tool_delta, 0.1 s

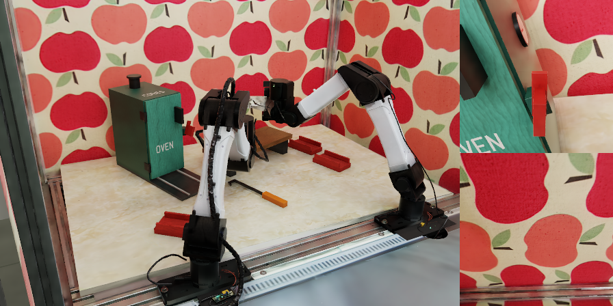R 140 410 1460, -7 0 100, 0 -100 0, 91. L -78 477 1255, -71 -1 70, 66 32 67, 55. Camera 632, 0 40 92, 100 0 0

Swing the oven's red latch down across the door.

R500500500500500500501 L493502503499499503499
